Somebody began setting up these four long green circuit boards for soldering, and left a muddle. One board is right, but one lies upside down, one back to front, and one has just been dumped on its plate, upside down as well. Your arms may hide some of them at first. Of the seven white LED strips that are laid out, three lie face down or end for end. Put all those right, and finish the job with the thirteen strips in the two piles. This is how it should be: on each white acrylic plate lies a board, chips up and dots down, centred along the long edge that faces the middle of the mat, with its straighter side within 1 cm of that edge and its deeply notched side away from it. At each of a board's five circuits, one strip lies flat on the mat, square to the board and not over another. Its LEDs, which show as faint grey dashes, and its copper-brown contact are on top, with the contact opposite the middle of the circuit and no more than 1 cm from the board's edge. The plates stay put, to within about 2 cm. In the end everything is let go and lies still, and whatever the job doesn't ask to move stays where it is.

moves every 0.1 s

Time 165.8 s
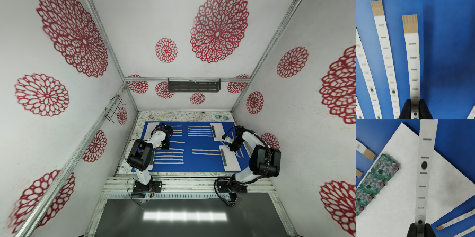C550 R606713334500600496577503564008 L466715347497600500498500600008

R430489488506459499500 L497507504502496498500
R429489488506459500500 L497506504502497499500
R428492487506460500500 L498505502
R428495486506461501500 L499504499
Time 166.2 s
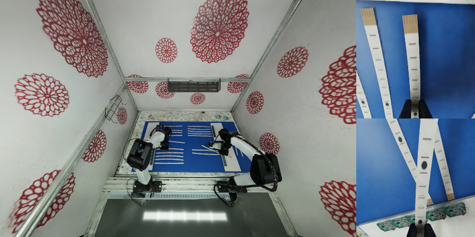C550 R583713327502600497539502592008 L464718349498600503496497600008

R435500488505466502500
R442503493506470502500
R463508502506481503500 L501498498
R479513508506489504500 L501498498
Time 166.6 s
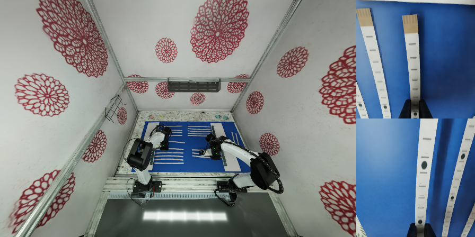C550 R568715320504600496509503600008 L464718349498600504495496600008

R494516513506496504500 L501498497
R498514516506499504500 L501498498
R499511518507500505500 L501498498
R499509518507500505500 L501498498
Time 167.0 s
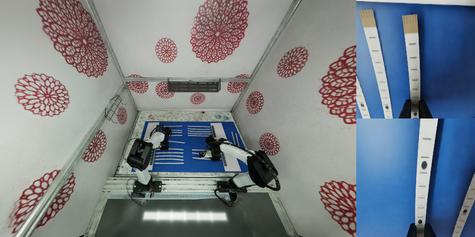C550 R570721320504600496508504600008 L464718348498600503495497600008

R498505517507499504500 L501498499
R496502517507498504500 L502498501
R494499517507499504500 L502498502
R494498516506499504500 L502498502
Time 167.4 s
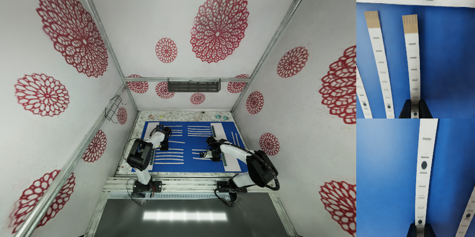C550 R570723320504600496507503600008 L464718348497600502495498600008

R494497515506500504500 L502499501
R494497515506500504500
R494496515506500503500
R494496515506500503500
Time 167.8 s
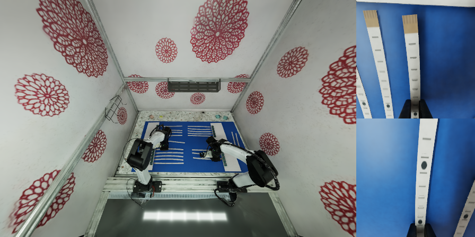C550 R570723321503600498507502600008 L464718348497600502495498600008

R495496513505500503500
R496496510504500502500
R497496507503500502500
R497496505
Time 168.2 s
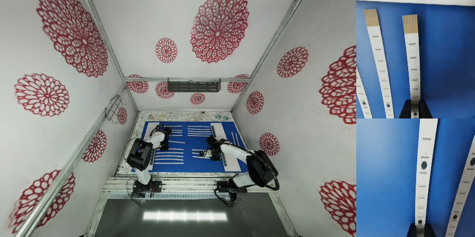C550 R569723323501600500507499600008 L464718348498600502495498600008

R497496504
R498496503
R499498501
hold
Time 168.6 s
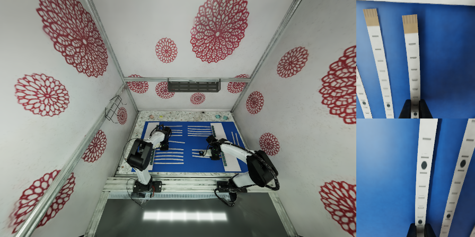C550 R569723324501600502507498600008 L464718348498600502495498600008

hold
hold
hold
hold
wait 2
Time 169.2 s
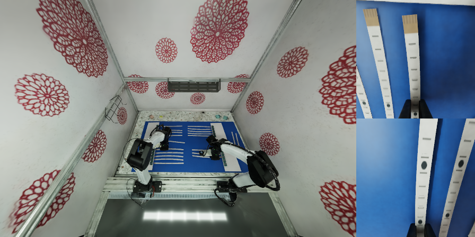C550 R569723324500600502507498600008 L464718348498600502495498600008

R500500499499500500515 L499500501
R500500499499500500515 L498500501
R500500499499500499511 L497500501
L496500501
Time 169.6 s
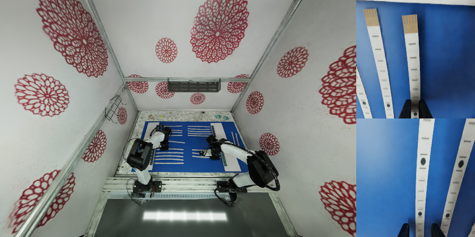C550 R569723324500600502507498600023 L464718348498600502495498600008

R500496499 L496500501
R500492500 L497500501
R500482501 L498500501
R500474502 L498500501
